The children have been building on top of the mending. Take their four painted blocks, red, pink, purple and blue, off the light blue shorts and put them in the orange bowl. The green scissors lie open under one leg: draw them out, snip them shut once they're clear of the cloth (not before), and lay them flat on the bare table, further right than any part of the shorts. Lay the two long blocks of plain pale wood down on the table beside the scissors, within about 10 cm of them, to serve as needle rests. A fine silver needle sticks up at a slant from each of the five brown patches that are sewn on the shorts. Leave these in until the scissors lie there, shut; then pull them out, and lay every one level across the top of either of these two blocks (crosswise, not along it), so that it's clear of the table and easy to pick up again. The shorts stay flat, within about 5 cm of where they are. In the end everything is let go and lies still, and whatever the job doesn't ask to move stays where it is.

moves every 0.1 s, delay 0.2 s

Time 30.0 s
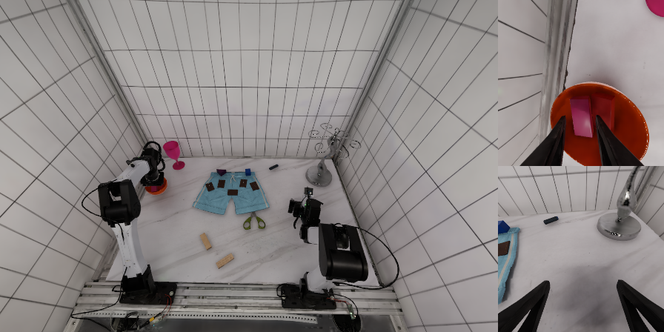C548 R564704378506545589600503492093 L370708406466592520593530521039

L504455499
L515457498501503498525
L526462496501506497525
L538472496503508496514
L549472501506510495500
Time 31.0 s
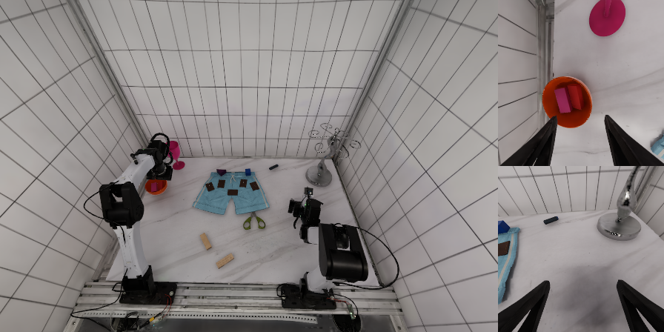C548 R564704378506545589600503492093 L386695407473593527596525510063

L551483511512509493500
L551482511512509493500
L551481511512508492500
L551482511512508492500
L551483510512508492500
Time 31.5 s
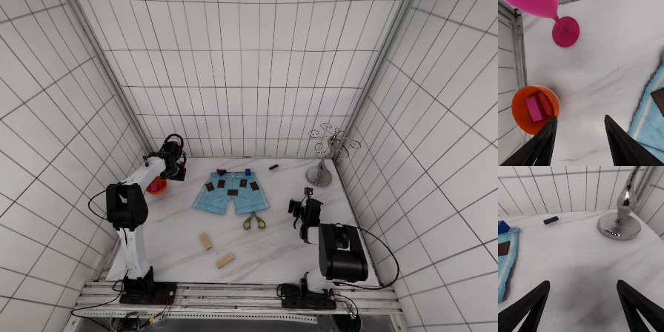C548 R564704378506545589600503492093 L406696410484591537598518498063

L551483510512509492500
L551482510512509492500
L551480511512509492500
L551480510512509492500
L552481510512509492500
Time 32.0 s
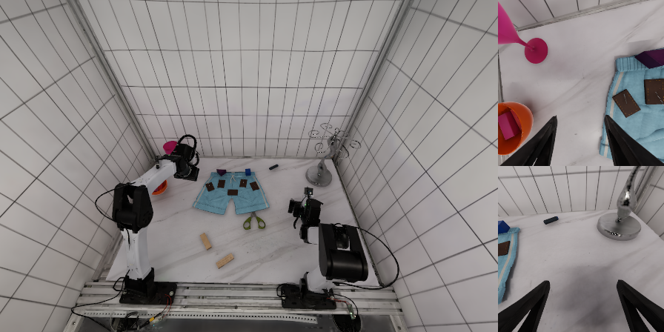C548 R564704378506545589600503492093 L422696413493589545598514489063

L552483509511509491500
L552485509510509491500
L552487510510509491500
L552490510510509492500
L554493511509510492500
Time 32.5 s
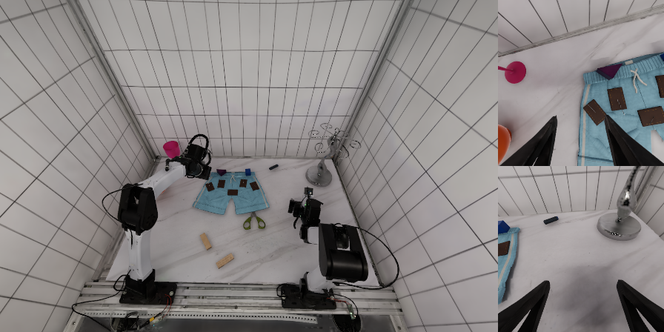C548 R564704378506545589600503492093 L439693415504584555597509478063

L554495512509510492500
L555495512509510492500
L555491513510510492500
L556487514510510491500
L556486514511511491500
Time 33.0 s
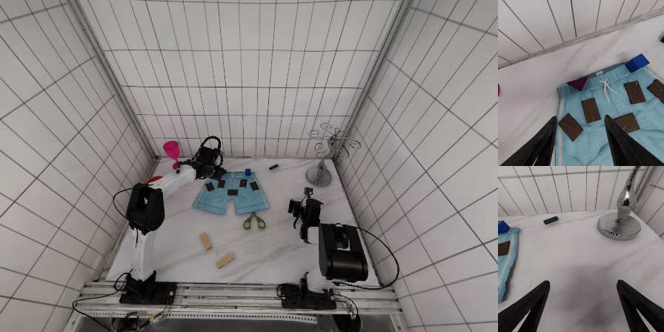C548 R564704378506545589600503492093 L457694417516579559595506468063

L556488513510511491500
L555493511510512492500
L555496511510512492500
L541496508509509493500
L535499507509509493500
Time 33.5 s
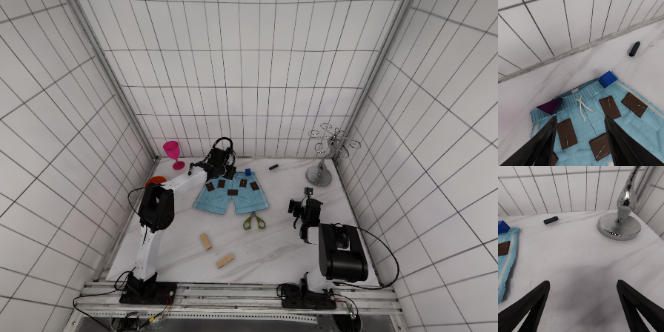C548 R564704378506545589600503492093 L474694421528572564591502458063

L531501507509508494500
L530505507508509494500
L526510503505508496500
L523512500504508496500
L520508500505507496500
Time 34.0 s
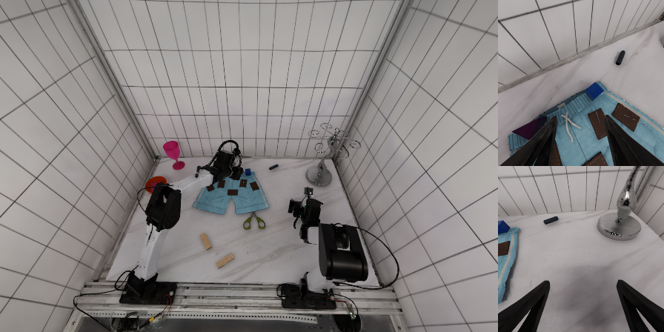C548 R564704378506545589600503492093 L484696423536566566587501451063

L519506500505506496500
L519507499504506496500
L519508498503506497500
L518509498503506497500
L517509498503506497500
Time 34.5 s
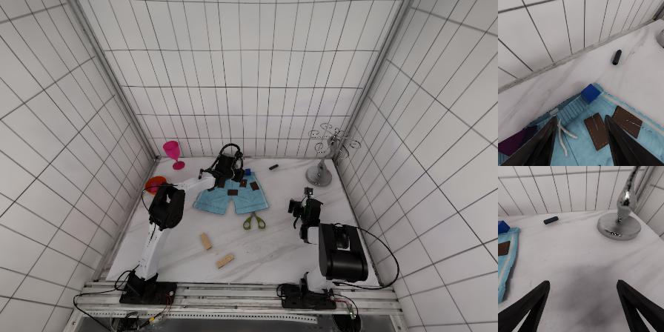C548 R564704378506545589600503492093 L487700424540563567585501448063

L516508497503505497500
L514505497502504498500
L513502497502504498500
L513501497502504498500
L512500497502504498500
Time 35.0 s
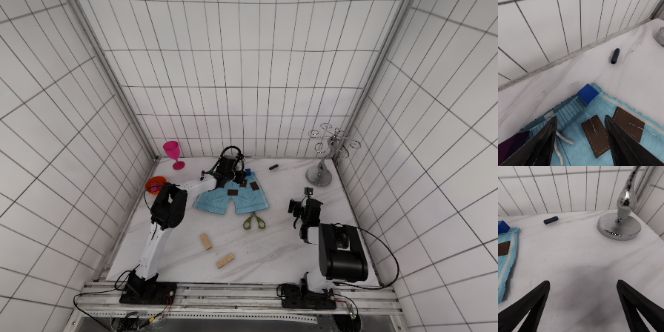C548 R564704378506545589600503492093 L488703424542561567584501446063

L512501497502504498500
L510502497501503499500
L506503497
L502502499
hold
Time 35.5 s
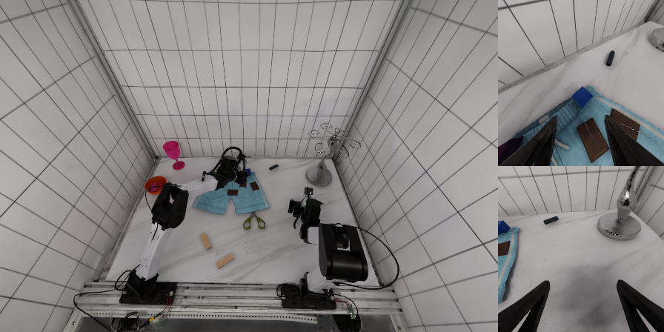C548 R564704378506545589600503492093 L491703424545560566582501443063

hold
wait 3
L502505508
L505510515
L510513520500501499500
L511513520
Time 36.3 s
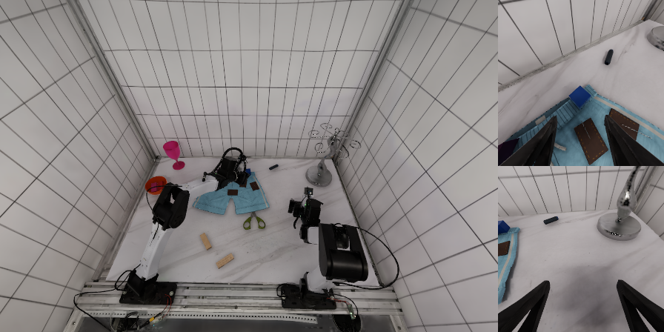C548 R564704378506545589600503492093 L492704424546560566582501443063

L512511519
L511509519500502500500
L509506515
L506504509
L503502504498500501491
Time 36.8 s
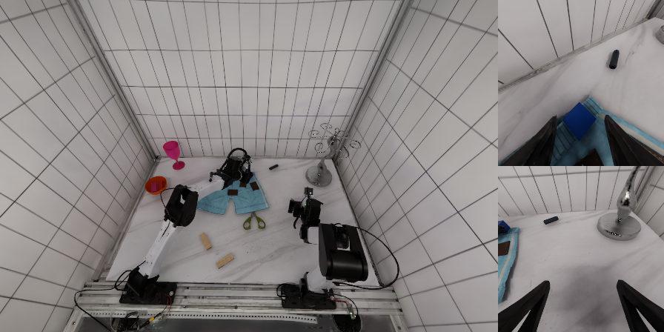C548 R564704378506545589600503492093 L498711432548558566581500441063

L502499503499500501491
L501498501499500501487
L500498501499500500492
L499497500
L500497501
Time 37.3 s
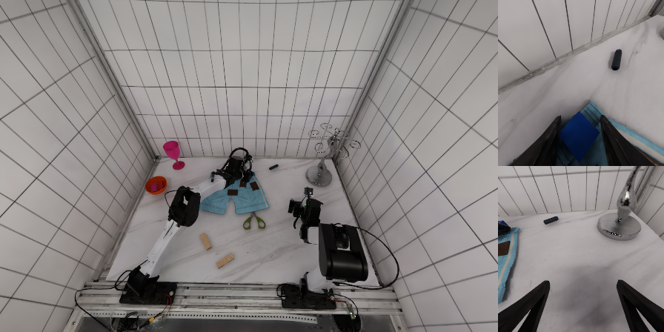C548 R564704378506545589600503492093 L499713434548559565581500441047

L500497500
L500497500
L500497501500500500460
L500497501500500500460
L500497501500500500460
